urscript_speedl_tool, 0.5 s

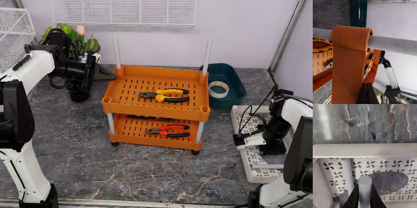R 365 711 463, 1 100 6, 3 -6 100, 15. L -142 518 622, 93 33 13, 32 -94 9, 0. Camera 768, 0 72 69, 100 -1 0

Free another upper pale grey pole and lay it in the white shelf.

speedl(in_tool([0.008, -0.020, 0.042, 0.06, 0.03, 0.00]), a=5) # right
rq_move(255) # right
speedl(in_tool([0.000, 0.000, -0.002, -0.01, 0.00, 0.00]), a=5) # left
rq_move(255) # left
